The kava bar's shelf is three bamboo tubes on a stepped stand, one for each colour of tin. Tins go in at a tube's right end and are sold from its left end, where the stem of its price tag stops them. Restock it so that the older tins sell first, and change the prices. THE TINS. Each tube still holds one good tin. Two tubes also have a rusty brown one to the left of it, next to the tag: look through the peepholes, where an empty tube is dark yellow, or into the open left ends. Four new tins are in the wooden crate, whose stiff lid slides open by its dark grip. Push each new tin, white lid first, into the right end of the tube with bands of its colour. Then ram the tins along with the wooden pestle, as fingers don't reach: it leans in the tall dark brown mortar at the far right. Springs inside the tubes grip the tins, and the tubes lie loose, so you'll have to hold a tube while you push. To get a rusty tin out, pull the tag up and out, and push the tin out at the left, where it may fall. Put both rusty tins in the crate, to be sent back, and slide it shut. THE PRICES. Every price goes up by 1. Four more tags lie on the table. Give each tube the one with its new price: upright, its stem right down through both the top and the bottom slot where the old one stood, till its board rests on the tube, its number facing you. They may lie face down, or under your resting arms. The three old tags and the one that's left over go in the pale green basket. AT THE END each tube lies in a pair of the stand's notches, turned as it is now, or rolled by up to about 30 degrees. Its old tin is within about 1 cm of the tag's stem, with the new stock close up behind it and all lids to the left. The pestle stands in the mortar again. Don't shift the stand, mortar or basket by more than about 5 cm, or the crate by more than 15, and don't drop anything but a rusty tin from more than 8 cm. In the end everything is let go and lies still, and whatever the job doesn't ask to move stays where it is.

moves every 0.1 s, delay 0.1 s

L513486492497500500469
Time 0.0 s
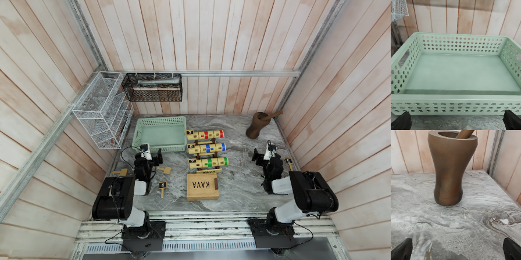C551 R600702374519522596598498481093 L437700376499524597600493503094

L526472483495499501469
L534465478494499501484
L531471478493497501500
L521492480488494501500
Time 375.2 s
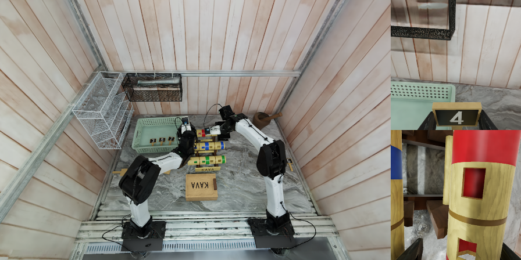C551 R534700401471589535490460591072 L487673401492511599600496509043

R518450490509504503500 L494485477485502497490
R529459501505503502500 L491495471482502496490
R537475514501502500500 L491507472481502497490
R538490521498501498500 L494514476481502498490
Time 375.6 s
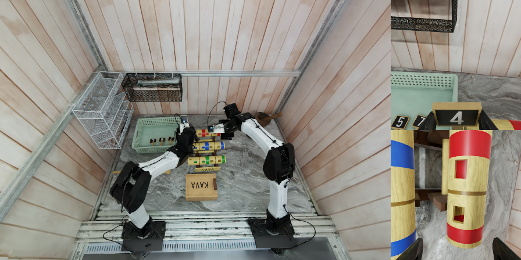C551 R539691399469586540492456590072 L485670396492525597600496509043

R526497517498500497500 L492519474479502499490
R511504506498499497500 L490518471477502498490
R501504500498498498500 L489515466476502497490
L488514465475502496490
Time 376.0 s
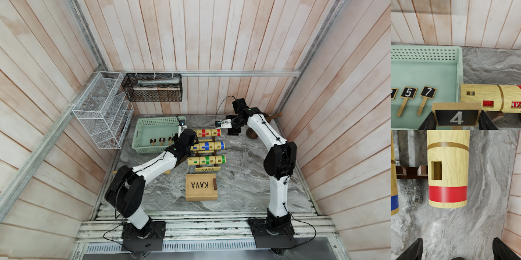C551 R548689404471588538494458591072 L483679389493546588600499508043

R498498503 L488516463475502496490
R498498505 L487520462473502497490
R499498504 L485522462473502497490
R499499503 L483521462473501497490
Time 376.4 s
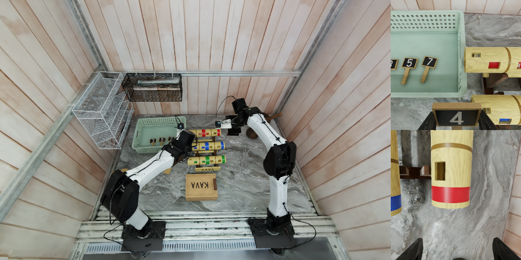C551 R548689404471588538493459591072 L481687378496570572600500506043

R500499502 L484519461473501497490
R500499502 L485518461473501497490
R500499502 L486517461473501497490
L486520460473501498490
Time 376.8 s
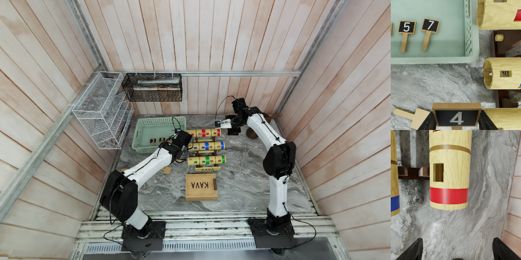C551 R548689404471588538493458591072 L477694369497584554600500505043

L486523459471501498490
L486525459470501499490
L486527459470501499490
L486526457470502499490
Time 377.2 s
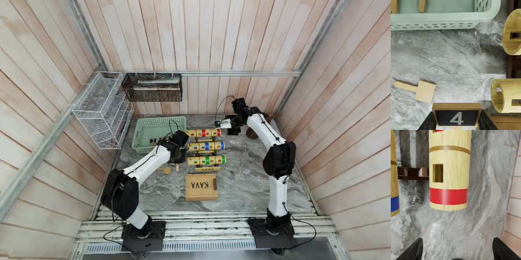C551 R547689404471588538493458591072 L473702358499596528600500505043

L486525456470502499490
L486525455469503499490
L486528455469503499490
L487527455470503499490
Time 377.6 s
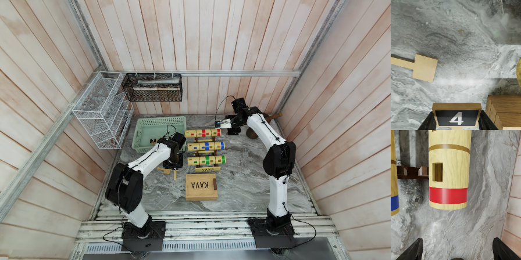C551 R548689404471588538493458591072 L471709351500600507600500503043

L489520462476502499490
L490520468481502500490
L491520474485501500490
L492521477487501500490
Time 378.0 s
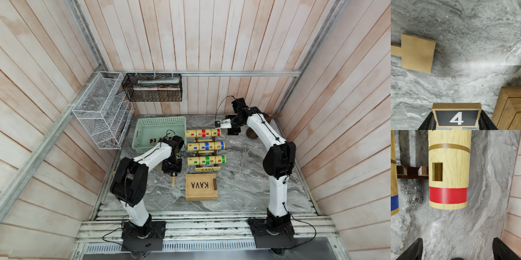C551 R548689404471588538493458591072 L469715345500599490600500501043

L493517481490500500490
L494514485492500500490
L494511488494499500490
L494512488494499500490
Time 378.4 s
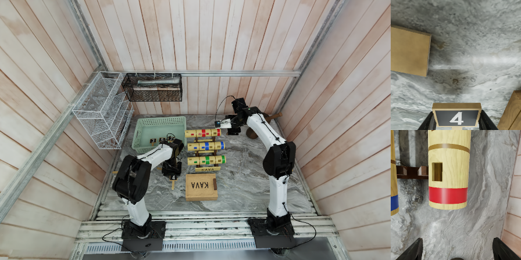C551 R548689404471588538493458591072 L469721342500599485600500500043

L493512487494499500490
L494512487493499500490
L494511487493499500490
L494510487493500501490
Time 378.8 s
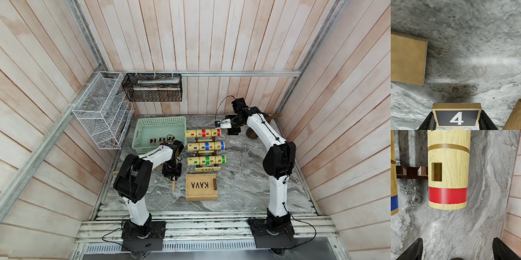C551 R548689404471588538493458590072 L469724343501599485600499501043

L493507486494500501490
L493504486494500501490
L493502486494499501490
L493501487494499501490
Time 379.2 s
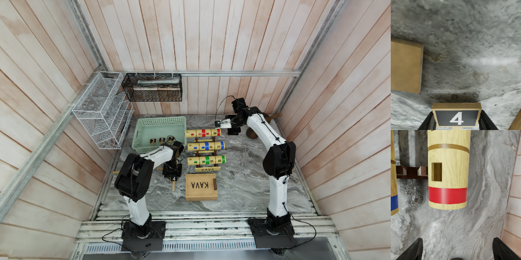C551 R548689404471588538493458590072 L469725343501599486600499501043

L493501486493499501490
L493501486493499501490
L493501486493500501490
L495501488494500501490
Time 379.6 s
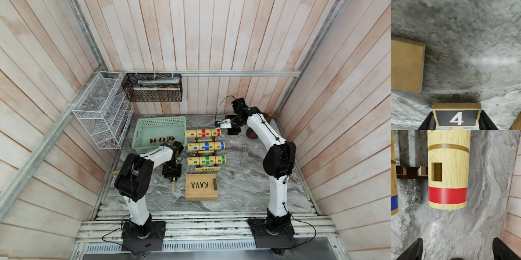C551 R548689404471588538493458590072 L468726342501599484600499501043

L497500491496500501490
L499500495
L499500498
hold
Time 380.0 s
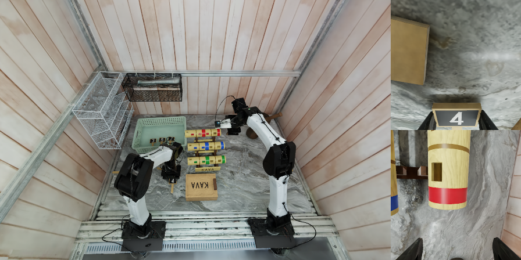C551 R548689404471588538493458590072 L467726339500598480600500501043

hold
hold
hold
L500500501500500500520
L500500501500500500520
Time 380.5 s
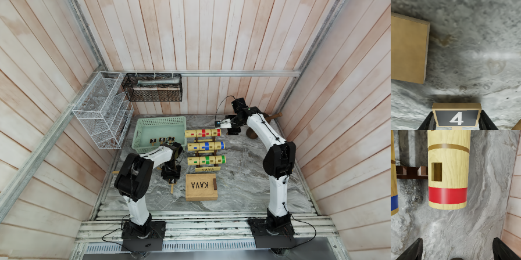C551 R548689404471588538493458590072 L467726339500598480600500501045

L500500501501500500514
hold
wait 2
R492496493 L500488501500500500500
R485494488500501500500 L500479501
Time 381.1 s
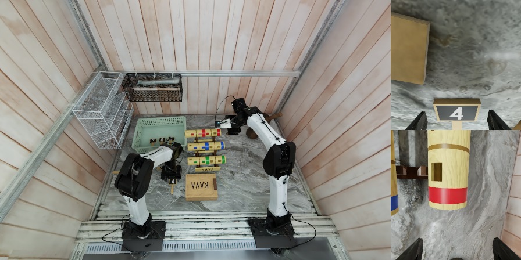C551 R547689404471588538492458590072 L467726339500598479600501501061

R482492485 L501472502499500499500
R484490484500503501500 L501470503
R491489485500504501500 L501471502
R496487486500505501500 L500474500500500499500
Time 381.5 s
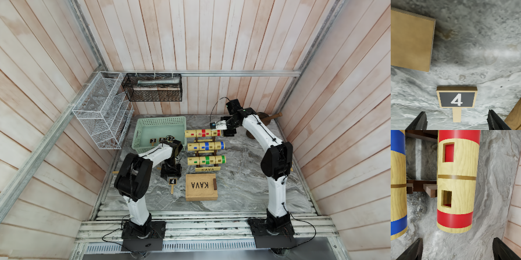C551 R540689401471588537491459591072 L467721340499597477600501501061

R499484489501505501500 L501479500
R502483491502504501500 L500482501497500499500
R504486492502503501500 L500483501494500499500
R505487493501503500500 L500483503492500499500
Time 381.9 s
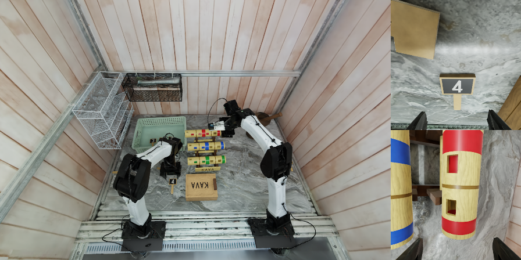C551 R539689400472588537492459591072 L467716340500597476600501501061

R505488494 L500487501489500499500
R504488494 L500490497488501500500
R503489494 L500492495491501500500
R503492494 L500493494494501500500
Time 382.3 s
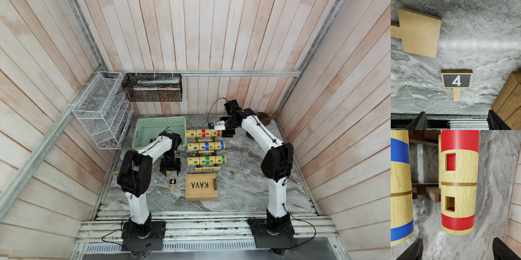C551 R539687399472588539494458591072 L467713342500595468600500502061

R502499496 L500495494497500500500
R501505497 L500496496
R500507499 L500496498
R500505500 L501496498
